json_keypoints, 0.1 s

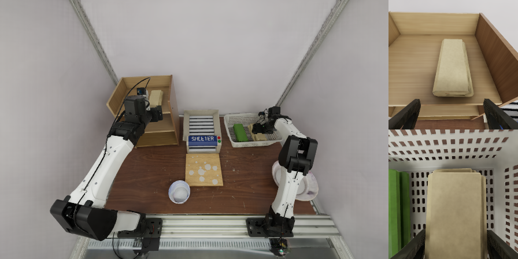R 547 -408 65, 43 2 -90, 1 -100 -2, 70. L 451 260 362, 91 5 -40, 6 -100 0, 87. Camera -42 39 795, 64 1 -77, 0 -100 -1
{"right": {"points": [495.2, -410.4, 173.3, 546.2, -362.8, 65.7, 547.4, -452.8, 64.2]}, "left": {"points": [341.5, 253.6, 410.7, 454.3, 206.6, 362.4, 448.1, 313.4, 362.4]}}

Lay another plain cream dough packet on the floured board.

{"right": {"points": [496.1, -410.4, 220.2, 554.0, -366.5, 116.1, 556.4, -449.7, 115.6]}, "left": {"points": [341.5, 253.6, 410.7, 454.3, 206.2, 362.4, 448.1, 313.8, 362.4]}}
